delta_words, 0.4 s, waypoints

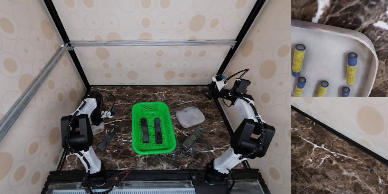R 396 607 588, -63 34 70, 74 0 67, 75. L -320 793 440, -20 98 -3, 44 6 -89, 21. Camera 881, 1 76 65, 100 -1 0

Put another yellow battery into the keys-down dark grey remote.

R right 0 tipaway 0 close 1 L left 1 down 1 near 4 tipnear 1 open 1
